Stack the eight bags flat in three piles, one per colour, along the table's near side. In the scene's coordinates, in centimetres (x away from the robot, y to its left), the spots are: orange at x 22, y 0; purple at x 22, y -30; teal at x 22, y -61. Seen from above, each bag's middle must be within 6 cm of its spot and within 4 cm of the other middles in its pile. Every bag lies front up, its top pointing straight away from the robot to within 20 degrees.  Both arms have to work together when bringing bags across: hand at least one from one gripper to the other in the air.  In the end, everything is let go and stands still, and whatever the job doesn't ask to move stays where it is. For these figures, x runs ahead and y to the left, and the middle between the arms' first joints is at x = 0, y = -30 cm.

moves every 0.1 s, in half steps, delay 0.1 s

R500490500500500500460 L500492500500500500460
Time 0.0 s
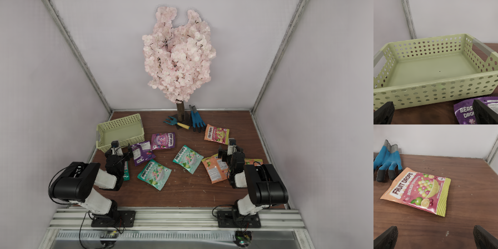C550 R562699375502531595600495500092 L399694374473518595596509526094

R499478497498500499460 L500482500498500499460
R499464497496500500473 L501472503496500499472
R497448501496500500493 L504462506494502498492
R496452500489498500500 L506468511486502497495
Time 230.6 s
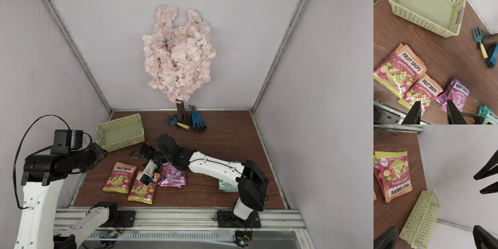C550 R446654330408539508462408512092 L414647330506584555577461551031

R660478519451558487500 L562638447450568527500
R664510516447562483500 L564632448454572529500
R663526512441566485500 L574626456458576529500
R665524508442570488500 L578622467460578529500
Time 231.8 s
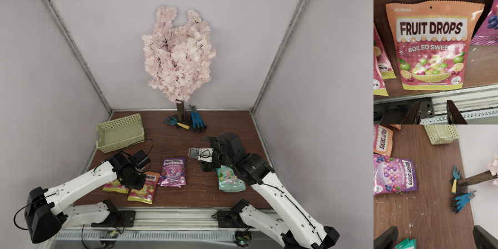C550 R518648336448563558518442579092 L440696314502600500599498484031

R559494492490536503500 L495504496
R535490494495522502500 L493504495
R517486496499512502500 L493504495
R512484498501508503500 L495502496
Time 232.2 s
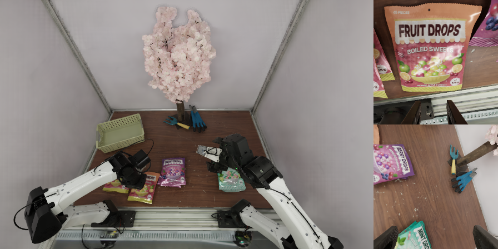C550 R526649336458567562531447579092 L440696314502600500599498483031

R509482499503506503500 L495502496
R507482499 L497502497
R504484500 L497502497
R504488500 L497500497
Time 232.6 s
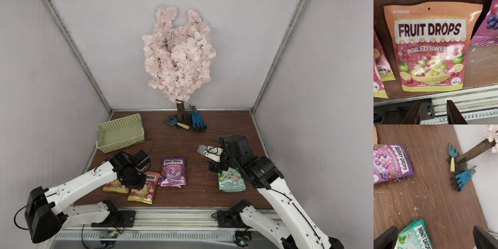C550 R527648336460567563533447578092 L440696314501600500598499482031

R503494499
hold
hold
hold
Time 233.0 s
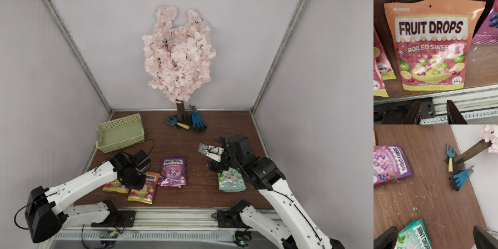C550 R528647336460566564535446577092 L439696314501600499598499482031

hold
L502530501
L504560501
L506572502
L513566512504500495500
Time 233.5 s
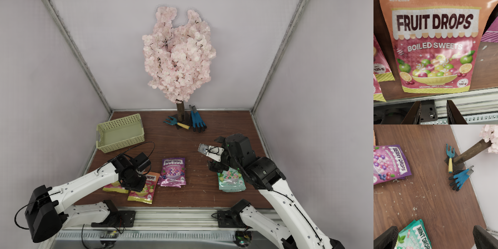C550 R528647336460566564535446577092 L438702312498600496598501482031

L520546521509500493500
L521534522510500491500
L519522518509500493500
L516518515507500494500
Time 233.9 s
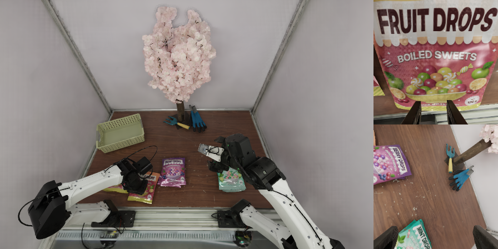C550 R528647336460566564535446577092 L438710312498600496598501482031

L512514513506500496500
L511512511
L509506516
L507504525503496497500
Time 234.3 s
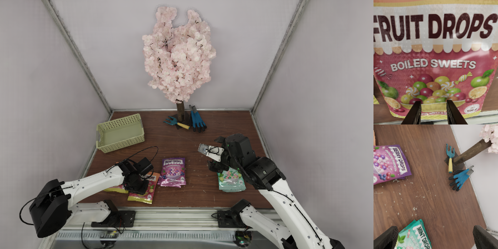C550 R528647336460566564535446577092 L439712313499600497598500482031

L507502535503494497500
L509500547505494498500
L511498563508492497500
L511496574508492497500
